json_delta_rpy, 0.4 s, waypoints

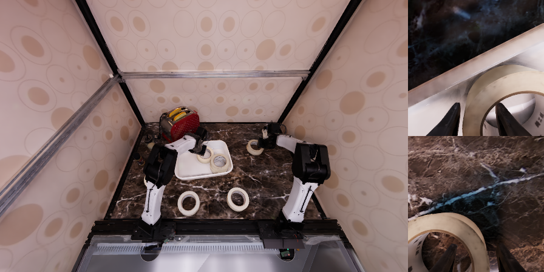R 494 -353 38, 47 -5 -88, -11 -99 0, 44. L 439 92 34, 31 -10 -95, -33 -95 0, 45. Camera -56 65 797, 64 -1 -77, -1 -100 0

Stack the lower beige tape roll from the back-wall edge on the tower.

{"right": {"position": {"x": -6.1, "y": 2.4, "z": 26.5}, "rotation": {"roll": 0.0, "pitch": 2.2, "yaw": 0.1}}, "left": {"position": {"x": 2.3, "y": -1.2, "z": -9.0}, "rotation": {"roll": -0.4, "pitch": -0.5, "yaw": 0.0}}}
